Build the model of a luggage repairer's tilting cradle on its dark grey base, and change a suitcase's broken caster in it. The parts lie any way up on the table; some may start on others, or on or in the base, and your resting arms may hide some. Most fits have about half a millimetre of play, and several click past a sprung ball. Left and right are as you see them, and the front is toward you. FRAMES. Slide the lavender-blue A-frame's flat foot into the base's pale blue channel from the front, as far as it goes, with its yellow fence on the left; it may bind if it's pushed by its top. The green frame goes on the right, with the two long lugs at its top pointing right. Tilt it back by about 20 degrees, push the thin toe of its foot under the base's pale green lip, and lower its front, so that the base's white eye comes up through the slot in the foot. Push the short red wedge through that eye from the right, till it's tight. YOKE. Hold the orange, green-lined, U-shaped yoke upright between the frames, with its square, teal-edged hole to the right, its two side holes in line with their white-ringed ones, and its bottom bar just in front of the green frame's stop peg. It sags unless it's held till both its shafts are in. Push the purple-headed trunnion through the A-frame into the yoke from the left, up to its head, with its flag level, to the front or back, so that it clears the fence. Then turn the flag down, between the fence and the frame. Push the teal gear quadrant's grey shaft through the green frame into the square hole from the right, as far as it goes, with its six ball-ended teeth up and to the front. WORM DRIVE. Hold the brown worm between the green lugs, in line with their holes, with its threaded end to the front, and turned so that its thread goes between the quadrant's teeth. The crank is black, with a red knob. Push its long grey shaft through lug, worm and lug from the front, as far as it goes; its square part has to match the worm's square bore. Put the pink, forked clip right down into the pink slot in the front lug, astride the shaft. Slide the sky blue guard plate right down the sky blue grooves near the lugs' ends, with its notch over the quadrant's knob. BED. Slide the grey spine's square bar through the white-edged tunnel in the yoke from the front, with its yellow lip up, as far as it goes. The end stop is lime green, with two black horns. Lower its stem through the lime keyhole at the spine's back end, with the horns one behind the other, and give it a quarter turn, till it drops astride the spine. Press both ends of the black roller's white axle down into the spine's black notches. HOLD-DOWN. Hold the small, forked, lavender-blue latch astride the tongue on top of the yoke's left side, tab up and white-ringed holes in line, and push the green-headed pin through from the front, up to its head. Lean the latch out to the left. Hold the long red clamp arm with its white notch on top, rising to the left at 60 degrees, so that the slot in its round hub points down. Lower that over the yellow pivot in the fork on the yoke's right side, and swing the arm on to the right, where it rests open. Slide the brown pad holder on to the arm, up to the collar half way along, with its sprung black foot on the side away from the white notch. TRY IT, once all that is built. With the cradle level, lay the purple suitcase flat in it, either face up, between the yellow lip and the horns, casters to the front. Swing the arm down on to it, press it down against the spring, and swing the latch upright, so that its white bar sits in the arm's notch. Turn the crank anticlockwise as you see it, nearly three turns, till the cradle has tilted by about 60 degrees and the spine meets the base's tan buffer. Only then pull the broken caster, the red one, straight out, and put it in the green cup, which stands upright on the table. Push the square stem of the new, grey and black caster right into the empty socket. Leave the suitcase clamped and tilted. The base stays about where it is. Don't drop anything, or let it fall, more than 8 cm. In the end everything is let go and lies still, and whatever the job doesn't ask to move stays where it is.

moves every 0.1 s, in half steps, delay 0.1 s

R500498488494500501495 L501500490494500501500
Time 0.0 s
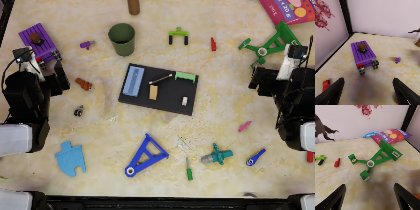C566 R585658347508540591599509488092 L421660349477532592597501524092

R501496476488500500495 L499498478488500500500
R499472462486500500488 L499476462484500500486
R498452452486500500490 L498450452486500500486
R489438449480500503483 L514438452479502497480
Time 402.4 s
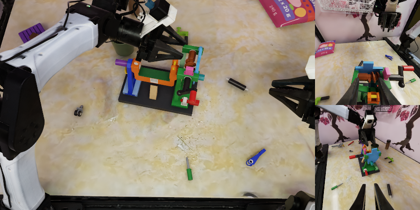C566 R563620311417529548551501586018 L519632338595526482482498402036

L411532469494474529500
L388534458492470535500
L375540452491466539500
L366550447489466542500
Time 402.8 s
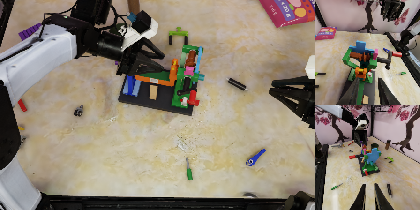C566 R563620311417529548551501586018 L505637331593537491495488401036

L364556445486466544500
L364558443486468544500
L365558439484468544500
L365560435482470545500
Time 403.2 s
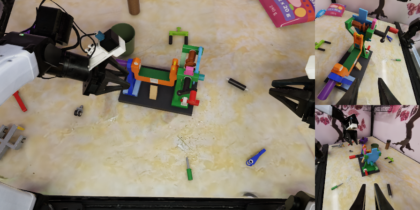C566 R563620311417529548551501586018 L483643323584553506518482403036

L364558433482470545500
L362558433482472545500
L362558429480472545500
L362556427480472545500
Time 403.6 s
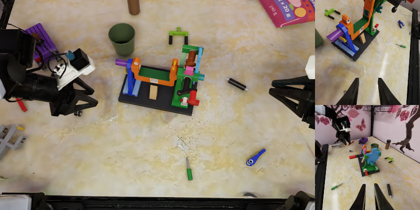C566 R563620311417529548551501586018 L461650315570569517540481411036

L363556425478474545500
L363556425478474545500
L363554425478476545500
L361554425477476543500
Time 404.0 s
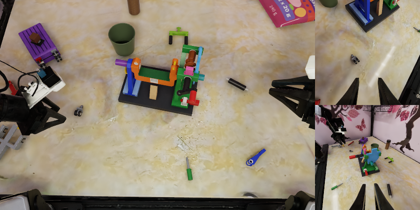C566 R563620311417529548551501586018 L439657306551583524561484423036

L361550425475476544500
L363550425475476544500
L363548425475476542500
L374544430477478539500
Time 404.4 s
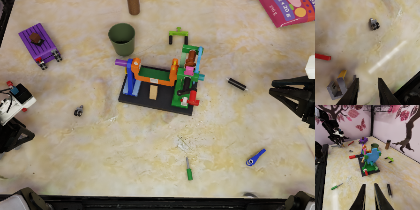C566 R563620311417529548551501586018 L417664297529593524578491438036

L381540439478480535500
L405536448481484529500
L417534454481486523500
L443528461484490516500
